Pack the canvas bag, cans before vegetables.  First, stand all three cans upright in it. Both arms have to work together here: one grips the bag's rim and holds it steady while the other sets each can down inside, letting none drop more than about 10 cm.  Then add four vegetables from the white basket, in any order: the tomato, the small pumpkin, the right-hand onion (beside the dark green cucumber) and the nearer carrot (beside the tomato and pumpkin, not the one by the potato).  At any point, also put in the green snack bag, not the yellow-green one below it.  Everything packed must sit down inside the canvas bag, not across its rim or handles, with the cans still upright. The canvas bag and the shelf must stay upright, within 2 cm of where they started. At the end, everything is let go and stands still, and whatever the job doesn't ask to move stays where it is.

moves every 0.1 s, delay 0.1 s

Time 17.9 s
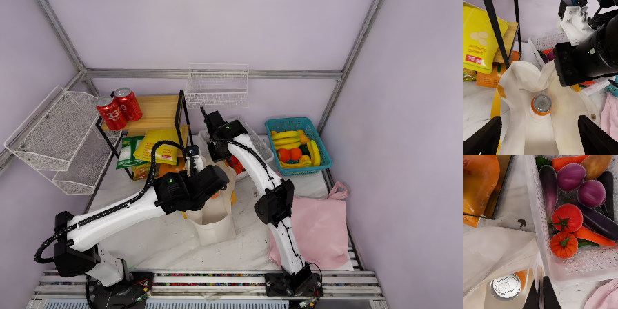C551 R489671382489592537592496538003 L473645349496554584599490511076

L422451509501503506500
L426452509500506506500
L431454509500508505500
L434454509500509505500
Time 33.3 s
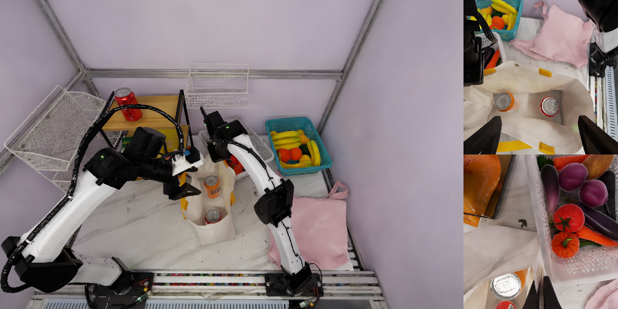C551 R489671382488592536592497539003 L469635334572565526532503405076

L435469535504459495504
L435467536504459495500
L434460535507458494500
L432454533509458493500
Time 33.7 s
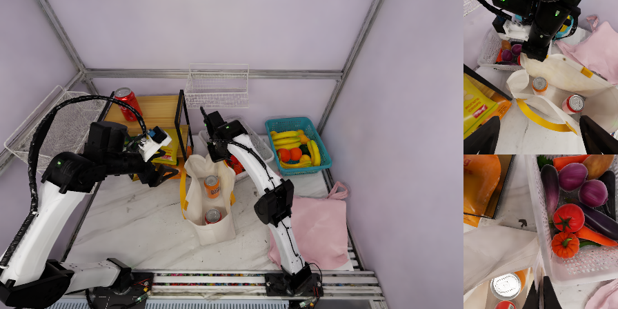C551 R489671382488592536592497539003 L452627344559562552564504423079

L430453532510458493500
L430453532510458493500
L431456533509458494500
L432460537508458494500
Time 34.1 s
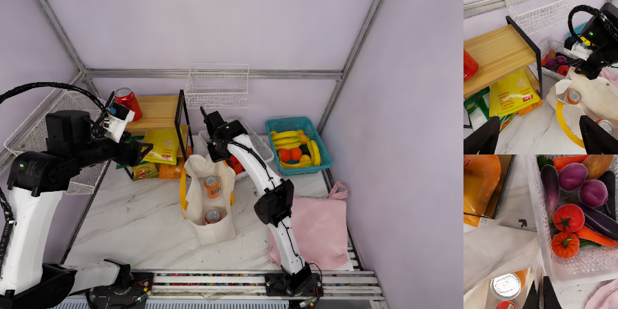C551 R489671382488592536592497539003 L431613353535552578590505457079

L441470539506463494505
L450478540505468495505
L461486548503479497500
L468490557503487498500
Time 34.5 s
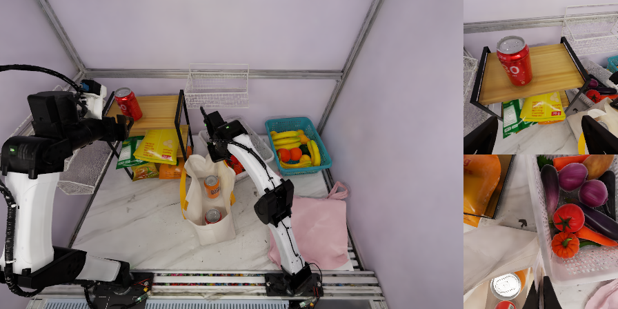C551 R489671382488592536592497539003 L415604366509546588599502489083

L475494557503493499500
L484498552503497499500
L491497536504499500500
L495493525506500500500
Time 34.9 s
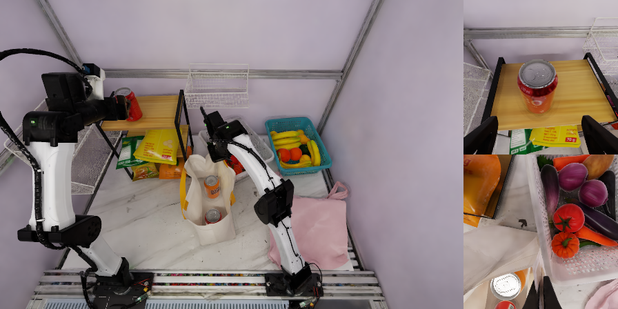C551 R489671382488592536592497539003 L408605385501546589600501499083

L496491512506500500500
L496487508507500500500
L496487507507500500500
L497489506506500500500
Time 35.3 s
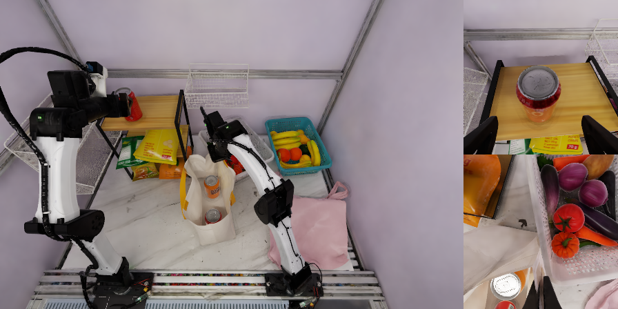C551 R489671382488592536592497539003 L408605388501546589600501499083

L497490506505500500500
L497491504504500500500
L498493502503500500500
L500494502
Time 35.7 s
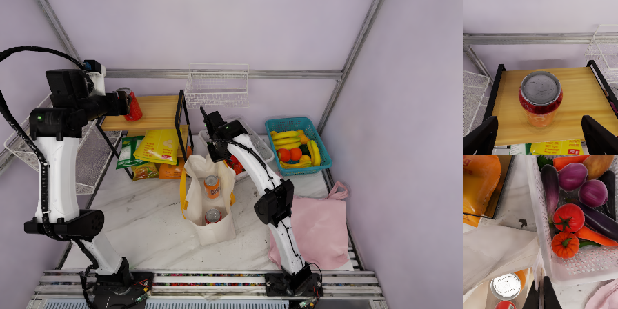C551 R489671382488592536592497539003 L407604389500543590600500499083

L501497501
L500498501
hold
hold
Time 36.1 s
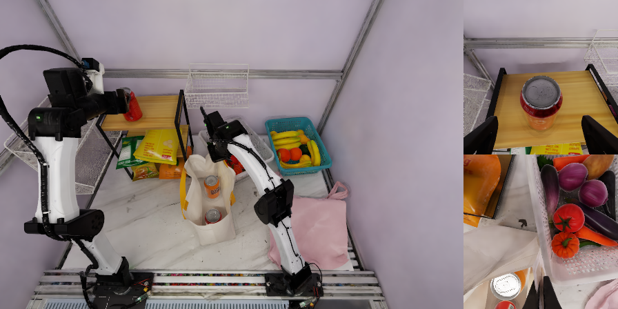C551 R489671382488592536592497539003 L407602389501541591600500499083

L500502500
L500502500
hold
L500502499
L500502499
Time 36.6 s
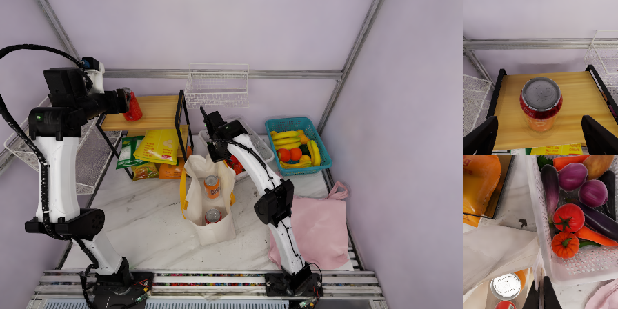C551 R489671382488592536592497539003 L407602390501541591600500499083

L500502499
L500511507497500500500
L501520515496500500500
L501524523496500500500
L501524528497500500500
L501519530
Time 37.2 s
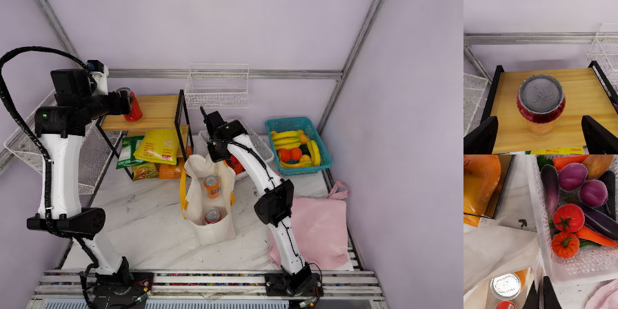C551 R489671382488592536592497539003 L407607393501544590600500499083

L501515529
L500508520
L500502512
L500498506
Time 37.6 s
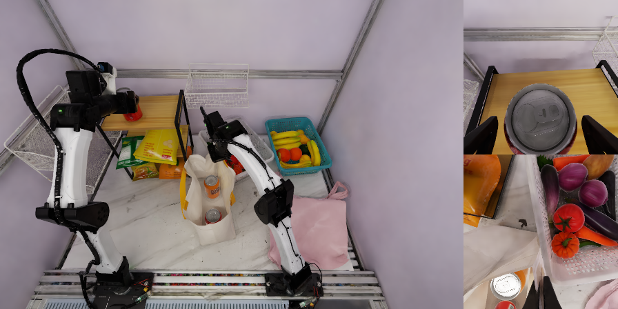C551 R489671382488592536592497539003 L407612400501546589600500499083

L500496503
L500496503
L500497503
L500498502
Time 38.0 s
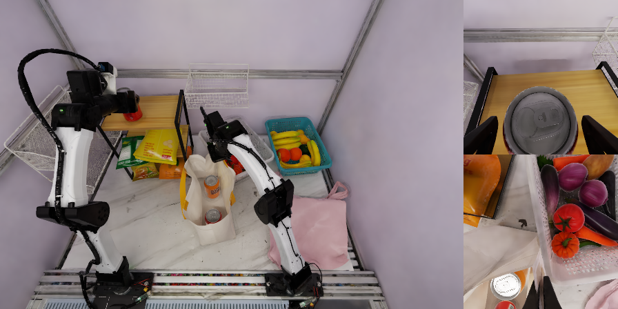C551 R489671382488592536592497539003 L407612401501545589600500499083

hold
hold
hold
hold
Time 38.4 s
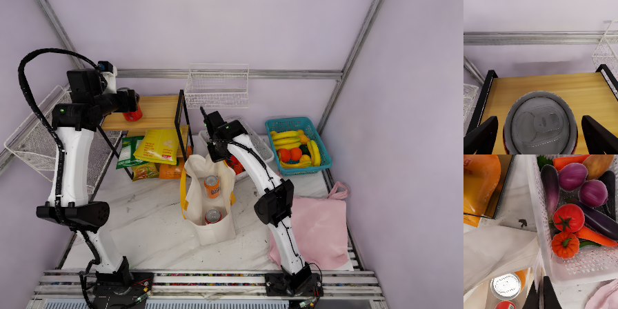C551 R489671382488592536592497539003 L407612402501544590600500499083

hold
hold
L500498498
L500498498
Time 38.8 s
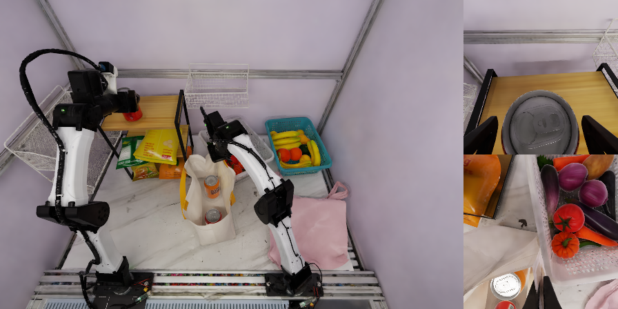C551 R489671382488592536592497539003 L407612402501545589600500499083

L500498498
L500498498500500500494
L500498498500500500494
L500498498500500500488
L500498498500500500488
L500498499500500500488
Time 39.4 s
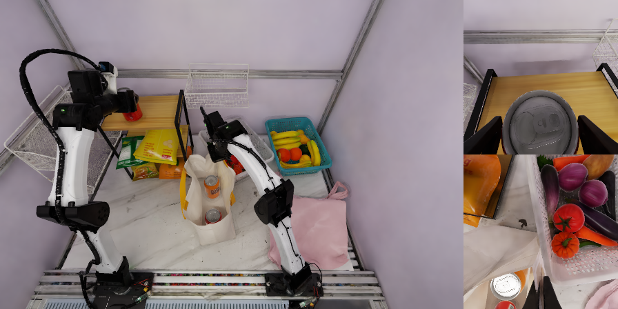C551 R489671382488592536592497539003 L407612402501545589600500499072

L500498499500500500488
L500498499500500500488
L500498500500500500494
L500498501501500500494
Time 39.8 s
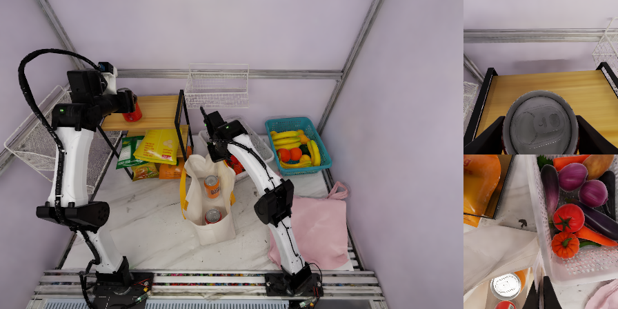C551 R489671382488592536592497539003 L407612401501546589600500499066

L500498502501500500494
L500498503502500500504
L500495501
L500491499503500500500
L500487497504500500500
L500483494505500500500
L500480488505500500500
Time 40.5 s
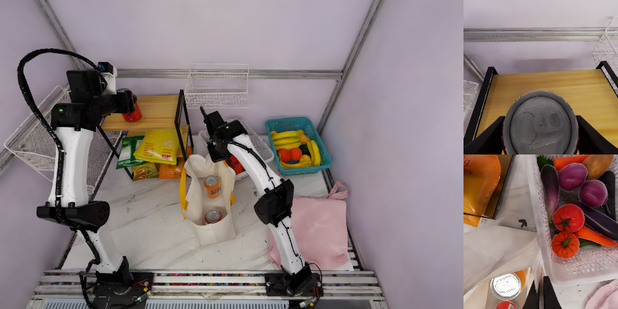C551 R489671382488592536592497539003 L407612400501546589600500499066

L500477481505500500500
L500476467503500500500
L500475452502500500500
L502474434
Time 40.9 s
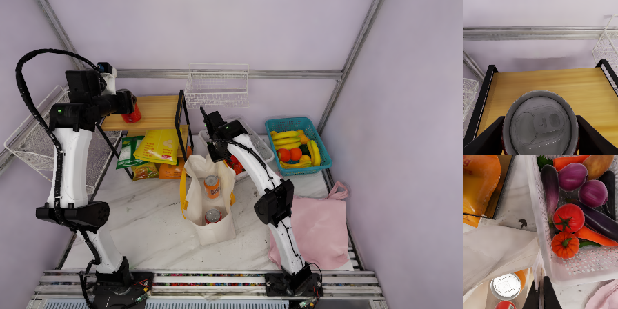C551 R489671382488592536592497539003 L407612398501548588600500499066

L505472424504500500500
L517476429505504500500
L528481440506508500500
L548496455503513501500
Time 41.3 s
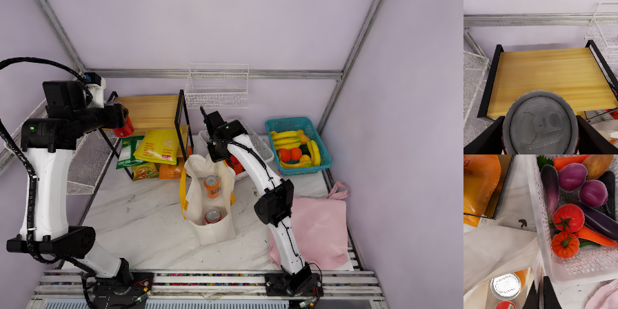C551 R489671382488592536592497539003 L409609376502550587600501497066

L560510467499516501500
L568517473498518502500
L568520473497517502500
L566517471498516501500
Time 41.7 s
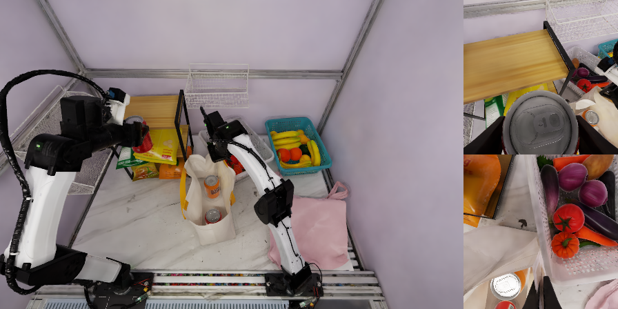C551 R489671382488592536592497538003 L431615364520555581597502475066

L564512470500515500500
L562510470501514499500
L563510471501513498500
L564510474501513497500
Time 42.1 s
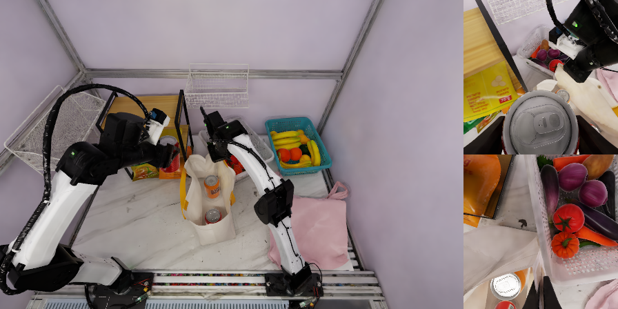C551 R489671382488592536592497538003 L455625353535563569588503453066

L565510478501513497500
L557519488500511497500
L549527495500508498500
L538542502501503497500
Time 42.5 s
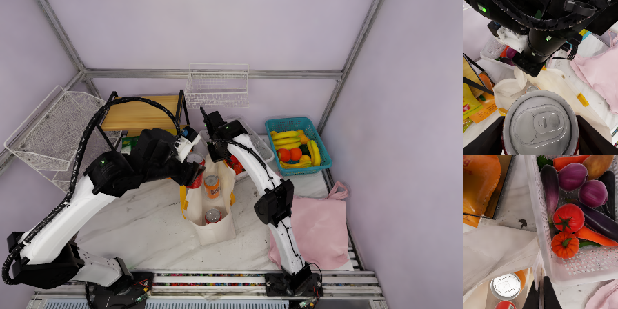C551 R489671382488592537592497538003 L475632343546566559578502437066

L532549506503501496500
L527553511505499494500
L523546513508498491500
L519534518510497489500
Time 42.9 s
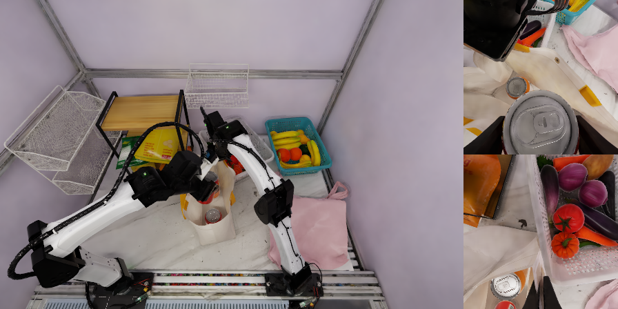C551 R489671382488592537592497538003 L482658343543574552575503434066

L517526519511497488500
L516516520511497488500
L514517518510498489500
L511519515507498492500
